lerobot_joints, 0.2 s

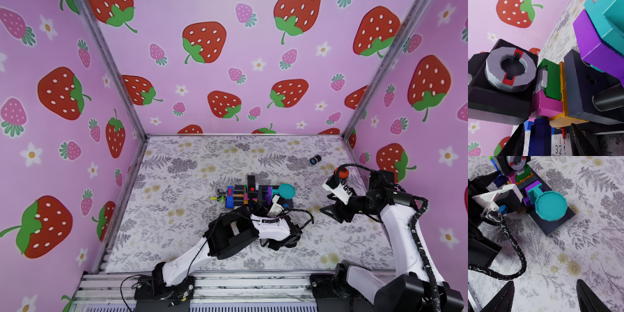R joints -18 61 52 -63 -39 -63, 231 -272 182, 42 52 -74, 77 -63 -1, 63. L joints -70 141 98 -72 -79 -52, 288 -17 72, 90 40 -18, 3 -47 -88, 45. Camera -123 66 883, 64 0 -77, -1 -100 0
{"right_j1.pos": -18.0, "right_j2.pos": 61.5, "right_j3.pos": 52.5, "right_j4.pos": -63.4, "right_j5.pos": -38.6, "right_j6.pos": -62.8, "right_grip.pos": 68, "left_j1.pos": -70.4, "left_j2.pos": 141.0, "left_j3.pos": 98.0, "left_j4.pos": -72.0, "left_j5.pos": -78.9, "left_j6.pos": -51.7, "left_grip.pos": 49}

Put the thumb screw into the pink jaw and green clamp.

{"right_j1.pos": -18.0, "right_j2.pos": 61.5, "right_j3.pos": 52.5, "right_j4.pos": -63.4, "right_j5.pos": -38.6, "right_j6.pos": -62.8, "right_grip.pos": 68, "left_j1.pos": -71.1, "left_j2.pos": 141.0, "left_j3.pos": 97.7, "left_j4.pos": -76.7, "left_j5.pos": -78.9, "left_j6.pos": -50.9, "left_grip.pos": 50}
